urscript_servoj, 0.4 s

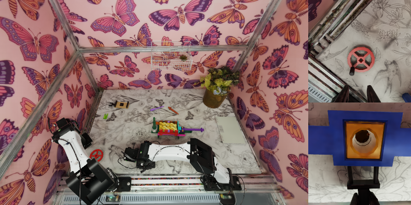R joints 79 127 100 -62 6 79, 95 117 37, 8 1 -100, 0 -100 -1, 11. L joints 43 70 60 -71 -1 -2, 159 454 151, 12 12 -99, 71 -71 -1, 28. Camera -120 61 885, 63 1 -78, -1 -100 -2
servoj([1.3859, 2.2112, 1.7489, -1.0816, 0.0966, 1.3784]) # right
rq_move(224) # right
servoj([0.7469, 1.2187, 1.0533, -1.2435, -0.0110, -0.0421]) # left
rq_move(181) # left

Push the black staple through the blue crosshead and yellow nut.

servoj([1.3532, 2.2250, 1.7661, -1.0827, 0.1067, 1.3508]) # right
rq_move(230) # right
rq_move(183) # left
